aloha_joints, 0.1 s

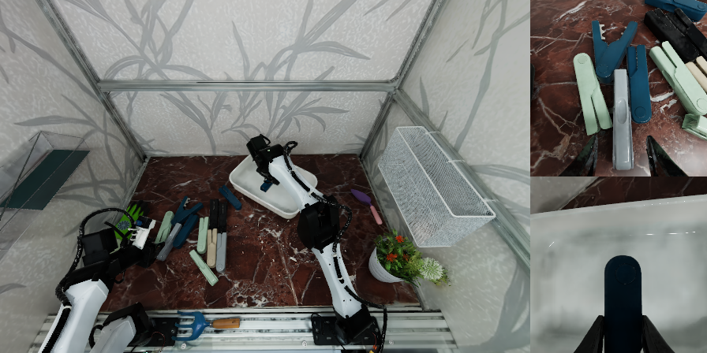R joints 29 140 140 -68 23 62, 512 -102 127, 47 -19 -86, -58 -80 -15, 30. L joints 21 48 25 -30 27 29, 240 312 92, 66 -23 -72, -32 -95 1, 44. Camera -47 -60 795, 64 0 -77, -1 -100 0
[0.363, 0.833, 0.443, -0.528, 0.470, 0.509, 0.46, 0.499, 2.447, 2.436, -1.190, 0.408, 1.090, 0.32]

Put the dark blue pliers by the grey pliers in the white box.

[0.372, 0.855, 0.328, -0.398, 0.474, 0.516, 0.45, 0.458, 2.355, 2.129, -0.891, 0.349, 1.070, 0.25]
